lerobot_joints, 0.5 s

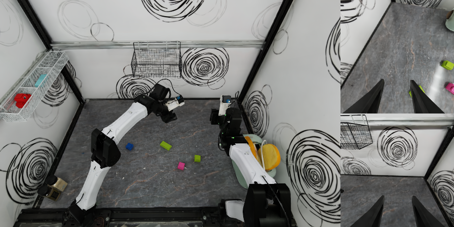R joints 0 74 49 11 0 0, 429 -303 265, 97 0 -24, 0 -100 0, 56. L joints -35 137 138 -54 14 28, 462 -80 177, 32 -53 -78, -91 -39 -11, 55. Camera -119 -55 881, 64 -1 -77, -1 -100 1
{"right_j1.pos": 0.3, "right_j2.pos": 73.9, "right_j3.pos": 48.5, "right_j4.pos": 11.1, "right_j5.pos": -0.1, "right_j6.pos": 0.3, "right_grip.pos": 61, "left_j1.pos": -35.3, "left_j2.pos": 136.8, "left_j3.pos": 137.8, "left_j4.pos": -54.5, "left_j5.pos": 14.3, "left_j6.pos": 28.0, "left_grip.pos": 60}

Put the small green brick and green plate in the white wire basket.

{"right_j1.pos": 0.3, "right_j2.pos": 73.9, "right_j3.pos": 48.5, "right_j4.pos": 11.1, "right_j5.pos": -0.1, "right_j6.pos": 0.3, "right_grip.pos": 61, "left_j1.pos": -47.9, "left_j2.pos": 146.2, "left_j3.pos": 143.0, "left_j4.pos": -61.2, "left_j5.pos": 17.4, "left_j6.pos": 36.5, "left_grip.pos": 60}
